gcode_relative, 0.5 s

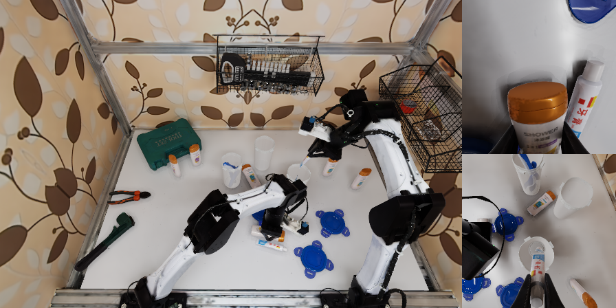R 392 -189 258, 18 52 -83, 95 -31 1, 13. L 225 -66 17, -17 5 -98, -95 25 18, 41. Camera -119 61 887, 63 1 -78, 0 -100 -1

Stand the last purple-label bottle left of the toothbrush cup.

T1 G91 G1 X7.0 Y11.9 Z-58.7 A-7.1 B1.7 C-0.4 S8.8
T2 G91 G1 X10.2 Y-18.8 Z39.0 A-8.2 B-2.9 C2.3 S36.1
